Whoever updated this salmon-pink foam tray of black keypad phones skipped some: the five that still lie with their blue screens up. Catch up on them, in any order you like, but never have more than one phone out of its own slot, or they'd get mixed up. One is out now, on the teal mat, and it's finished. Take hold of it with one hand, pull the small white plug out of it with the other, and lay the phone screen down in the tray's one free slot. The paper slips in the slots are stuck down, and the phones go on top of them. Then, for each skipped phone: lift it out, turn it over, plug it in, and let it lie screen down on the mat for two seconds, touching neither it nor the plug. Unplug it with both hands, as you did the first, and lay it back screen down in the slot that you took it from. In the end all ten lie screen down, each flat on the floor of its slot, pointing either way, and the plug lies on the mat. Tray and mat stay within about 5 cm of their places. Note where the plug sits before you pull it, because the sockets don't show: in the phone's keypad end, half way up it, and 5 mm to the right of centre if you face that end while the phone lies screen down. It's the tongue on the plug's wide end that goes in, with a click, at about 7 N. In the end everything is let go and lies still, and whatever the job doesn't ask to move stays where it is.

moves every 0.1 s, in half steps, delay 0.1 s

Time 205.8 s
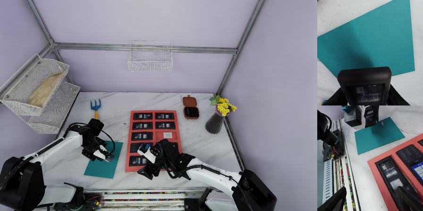C550 R484689313423562511532524592080 L424701332501600505460505409056

R525546482537486467500 L490492474487344499490
R521534492526492477500 L490492474487338499490
R515524499515496484500 L493492475487336499490
R510516503507500491500 L493492475487334499490
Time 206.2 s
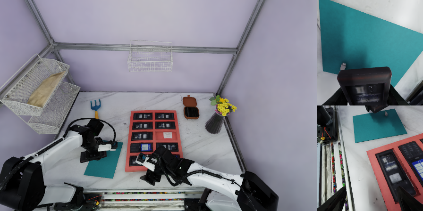C550 R486693310430570516527504596080 L424701332501600505529504404056

R504512500504500494500 L493492475487334499490
R502510499 L493492477489334498490
R501510497 L493492477489332498490
R501508497 L493492477489332498490
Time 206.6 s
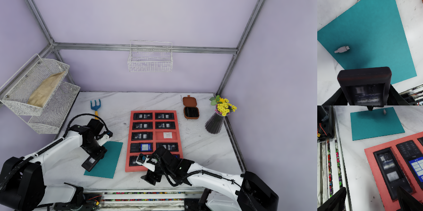C550 R487694311432571518527501596080 L424701332500600505587502452056

R501508497 L494490479489332498490
R501506497 L494490479489332498490
L494492479489332498490
L494492479489334498490
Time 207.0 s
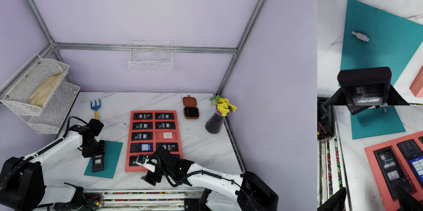C550 R487695311432571518527501596080 L423701331500600505596499527056

L493492477489334498490
L493492477489356498490
L494492479489378498490
L496508478489418498490
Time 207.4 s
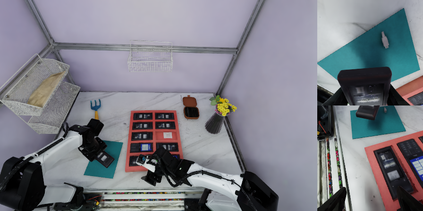C550 R487695310432571518527501596080 L423701331500600504554496584056

L496522478489448500490
L493538477487472500490
L491548471485484501490
L492544473485490501490
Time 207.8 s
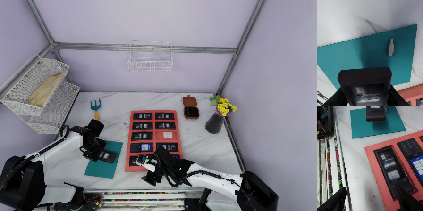C550 R487695310433572518527501596080 L424704332500600505531495595055

L493534477488492502490
L494528479488494502490
L495526474488494502490
L493526471486496503490
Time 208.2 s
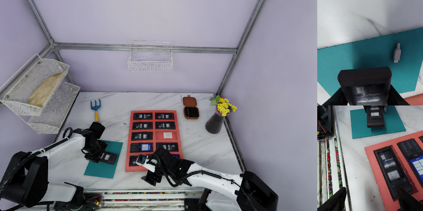C550 R487695311432571518527501596080 L424709332501600505529495596055

L493520471486496503490
L493518471486496503490
L493520471486496503490
L492520469484496504490
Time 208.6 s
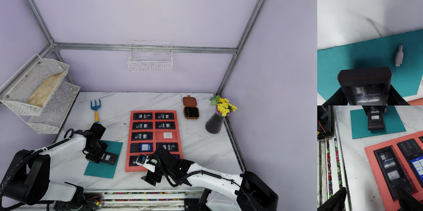C550 R487695311432571518527501596080 L424711332501600506528494596055

L492516467484496504490
L492512469484498504490
L492508467486498503490
L492508467484498504490
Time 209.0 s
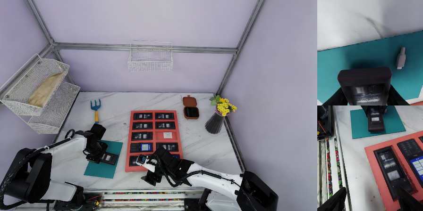C550 R487695311432571518527501596080 L424713333501600506528494596055

L491508465484498504490
L491506465484498504490
L491506465484498504490
L492504469486498503490
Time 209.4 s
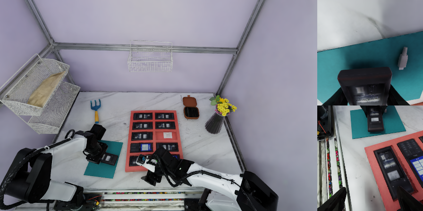C550 R487695311432571518527501596080 L424713332500600505528495596055

L494502479490498502490
L498502488494498500490
L498500494
hold
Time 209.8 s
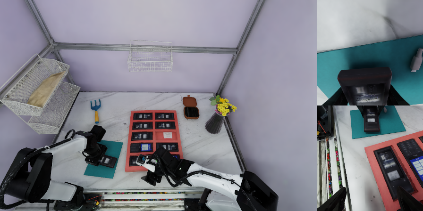C550 R487695311432571518527501596080 L423714328499600500527501596055

hold
hold
hold
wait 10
L501500504502500499525
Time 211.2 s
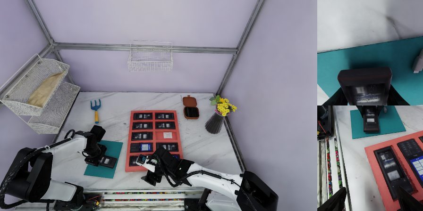C550 R487695311432571518527501596080 L423714328499600499527501596055

L501500504502500499525
L501500504502500499519
hold
hold
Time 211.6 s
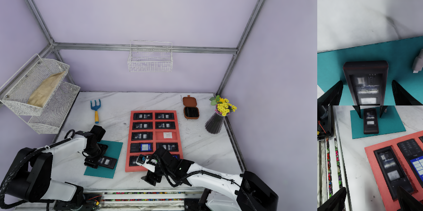C550 R487695311432571518527501596080 L423714328500600499527501596079

hold
hold
hold
R471502509 L499492498
R442506516 L499484498
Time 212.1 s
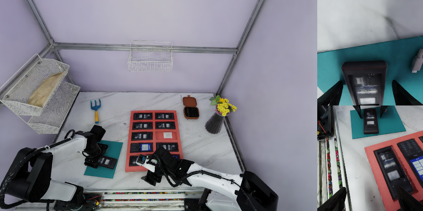C550 R487695310432572518526501596080 L423714328500600499527501596079

R437502520 L499482498
R421484534505502507500 L499476498
R413474541508506510500 L500472500
R405478542507506508500 L501468502
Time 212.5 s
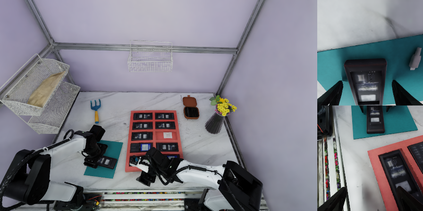C550 R479700311435574514524503597080 L423712328500600500527500596079

R403484539507506508500 L498468505
R406486540507506506500 L497472508
R409486541507506506500 L495474508
R409490541507506506500 L490478523
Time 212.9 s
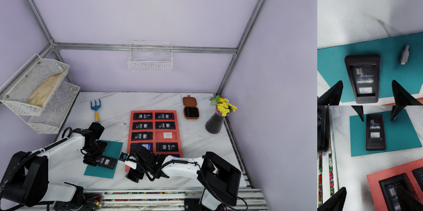C550 R465701315434574514523502597080 L423708330500600501526499597079

R412492538504506505500 L485484534
R430494531504506505500 L487490533494504502500
R442494528504506505500 L486498535494506502460
R453494524503506503500 L486500535494506502460
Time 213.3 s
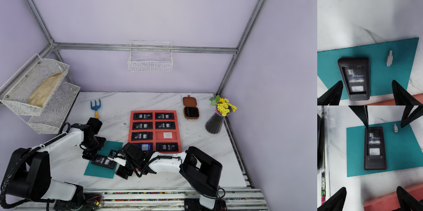C550 R452702318433573515524502597080 L421706336500600502524498597070

R454494526503506503500 L483500539494506502471
R461494521503506503500 L487500533496506501491
R470494518503504503500 L490500525496506501495
R474494516 L493502520496506501500
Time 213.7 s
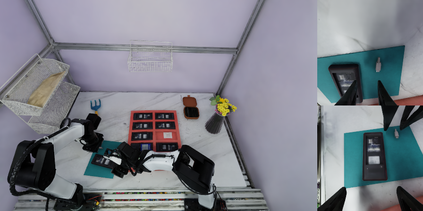C550 R447703320433572515524502597080 L418706341500600501525499597032

R475492518505504502500 L493502520496504501500
R474492516505504502500 L492502518496504501500
R474492516503504503500 L492502518496504501500
R476492515 L494500517496504501500
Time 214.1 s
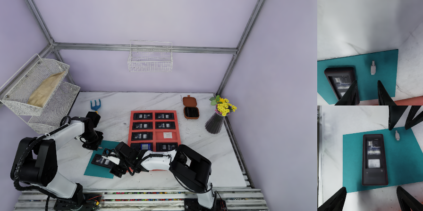C550 R445704321433572515524502597080 L417706344500600501525499597032

R477492517 L494502517496504501500
R482492515 L495502510494504502500
R486490514 L497502503494504502500
R489490511 L498502501494504502500
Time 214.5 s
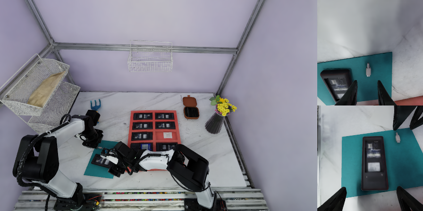C550 R443704322433572516524502597080 L417706347500600501525499597032

R489490511 L499502498494504502500
R489490511
R490490512
R491492510
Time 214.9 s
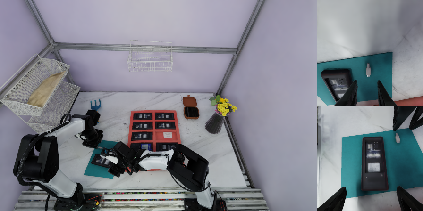C550 R442704322432572516525502597080 L417706347500600500526500597032

R495494508
R498498505
hold
hold
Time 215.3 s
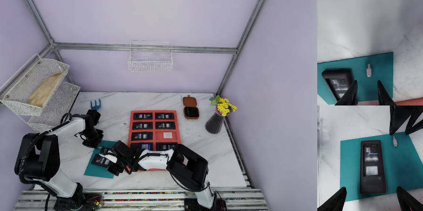C550 R441703323432571518526501597080 L417706347500600499527501596032

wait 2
R493514503 L499508503498498490500
R485526506499498498500 L501516504497498480500
R487524505 L503514503497498480500
R489522504500496500500 L510516505497498475500
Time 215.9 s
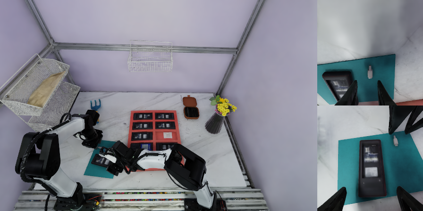C550 R440706324433572517526501597080 L415707346502600497526503596032

R488514502 L515514507498500473500
R483512506503496503500 L515516507498498473500
R486512503501496504500 L514516508499498475500
R490512502501496504500 L514516510502500476500
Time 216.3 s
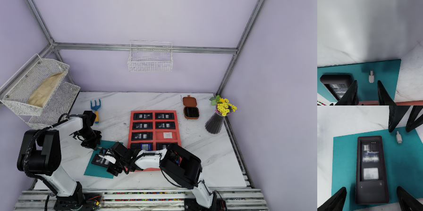C550 R439710324434573517526501597080 L415710346511599493525504597032

R494510500501496504500 L514516510502500478500
R494504500501494504500 L514518508502500482500
R496502500501496504500 L513518506503500486500
R497500499501496504500 L512514504503500490500
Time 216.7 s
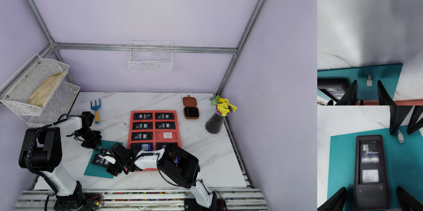C550 R438712325434573517526501597080 L416712347518598492526503597032

L509510501503498490500
L507510497502498493500
L507508495500498494500
R503504497 L506508493500498494500
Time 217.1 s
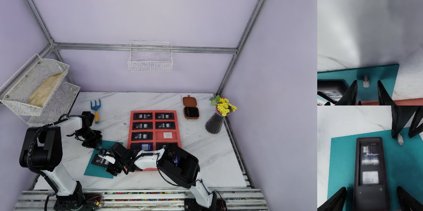C550 R438711325432572517526501597080 L416713348519598494526501597032

R503504497 L506508493500498494500
R506506498 L506508493498498494500
R506506498 L504504499
R506506498
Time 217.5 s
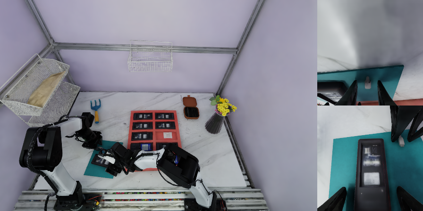C550 R437711324432571516524501597080 L417714347521597493526501597032

R504504499
hold
hold
hold
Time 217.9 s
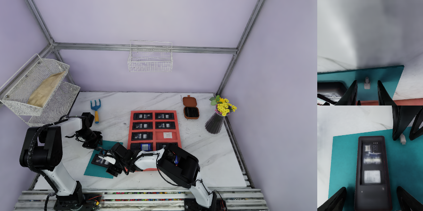C550 R438712324432572516524501597080 L417714347522597493525501597032

hold
R500498500500500500461 L500500500500500500468
R500498500500500500461 L500500500500500500468
R500498500500500500479 L500500500500500500488
R500500500500500500487 L500500500500500500492
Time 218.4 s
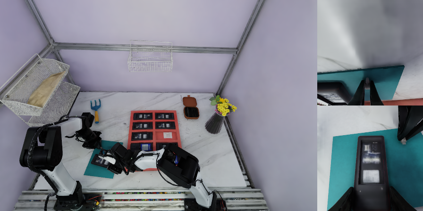C550 R438712324432572516524501597055 L417714347522597493525501597009

R500498500500500500487 L500498500500500500492
R500498500500500500487 L500498500500500500492
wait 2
L500496500
L498492501
L492488495
L484486491
L471486481502498499492
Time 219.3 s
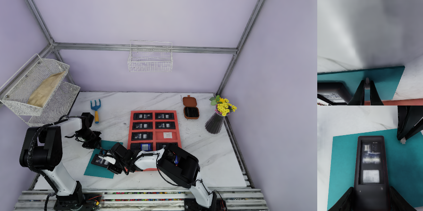C550 R438712324432572516524501597055 L417714347522597493525502597009

L462488474
L457488465
L458488462503502501492
L469490458
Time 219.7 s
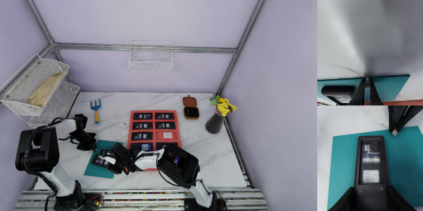C550 R438712324432572516524501597055 L410714344523597493522501598009

L477492455
L488494464
L492494469
L495494470
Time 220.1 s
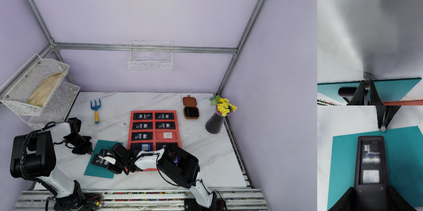C550 R438712324432572516524501597055 L407713339524597493522501598009

L494494468
L495494474
L496494478
L496496478
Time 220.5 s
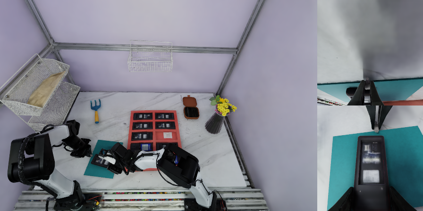C550 R438712324432572516524501597055 L406714335524597493523501597009

L496496478
L496496478
L496494484
L496494491
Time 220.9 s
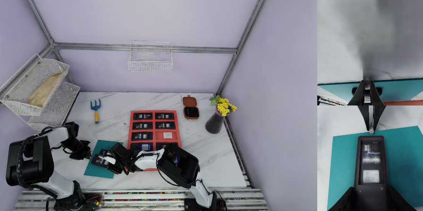C550 R438712324432572516524501597055 L406714332525597493523501597009

L496494495
L496494495
L496494495
L496494495
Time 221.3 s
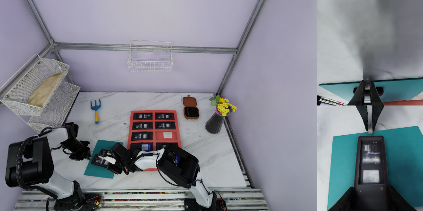C550 R438712324432572516524501597055 L406714331525597493523501597009

L499496496
L499498496
L499500496
hold
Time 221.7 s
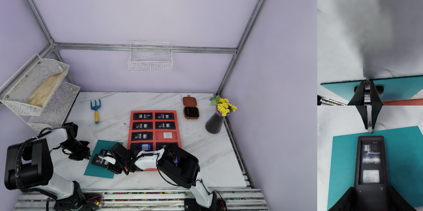C550 R438712324432572516524501597055 L406713331524597494523500597009

hold
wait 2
L506500498
L507500497
L511500496
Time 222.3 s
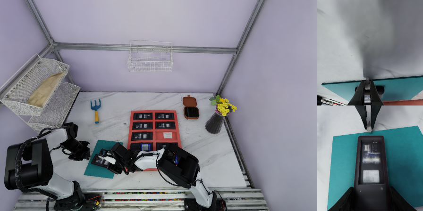C550 R438712324432572516524501597055 L406713331523597494523500597009

L511500496
L510500498
L507500502
L505500502
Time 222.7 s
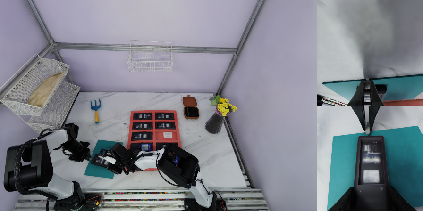C550 R438712324432572516524501597055 L407713330523597494524500597009

L505500502
L503500503
hold
hold
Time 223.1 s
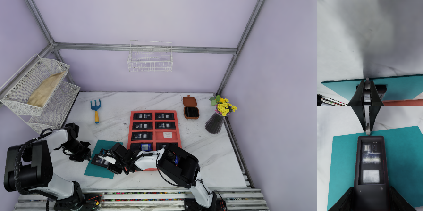C550 R438712324432572516524501597055 L407713330523597494523501597009

hold
L514500492498498494492
L530500482494500489492
L526500484495500491492
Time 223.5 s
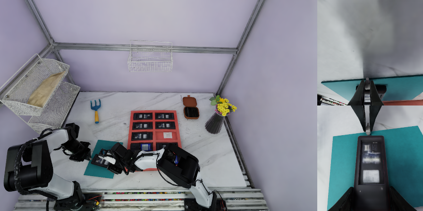C550 R438712324432572516524501597055 L407713330523597494523501597009

L522498483495500491492
R496500501 L532498477490500485492
R494500502 L540496470488500481492
R494498502501500502490 L547496465487500477492
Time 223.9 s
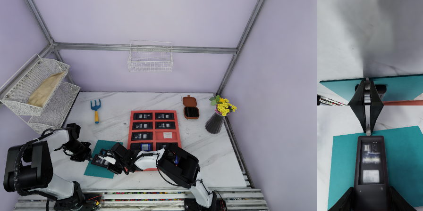C550 R438712324432572516524501597055 L408713330522597494523501597009

R493498503 L552494461484500474492
R493500503 L549494460484500474492
R490498502501500504490 L553494459481500473492
R490498502 L558492455481500471492
R488498502 L563492451480500469492
R488498502 L566492449478498465492
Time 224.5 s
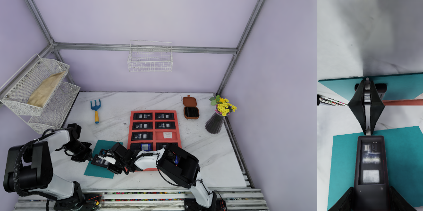C550 R438712324432572516523501597055 L409713329523597494523501597009

R488498502 L566492449478498465492
R488498502 L566492449478498465492
R488498502 L566492449478500465492
R488498502 L566492449478500465492
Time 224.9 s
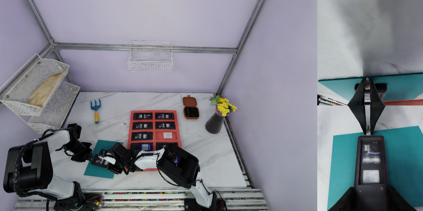C550 R438712324433572516523501597055 L409713329523597494523501597009

R488498502 L566492449478500465492
R488498502 L566492449478500465492
R488498502 L566492449478500465492
R488498502 L566492449478500465492
R488498502 L565492450478500465492
R488498502 L566492449478500465492
R489492504 L545492462484500474492
R489486506 L527492475489500483492
R490482508501502502490 L508492486495500491492
R491476510 L489492500500500500492
R490478508 L489494500
R500482504501502504535 L493494498500500500540
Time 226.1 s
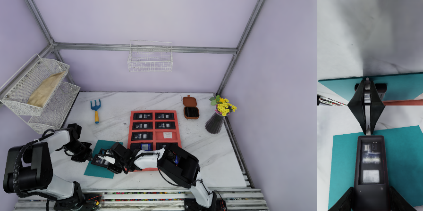C550 R438711324434573515523501597055 L409713329523597494523501597009

R507482502502502506535 L494494500500500500540
R508482503502502506524 L482494503500500500535
R505486502 L472494506500500500508
R501490504 L473494508
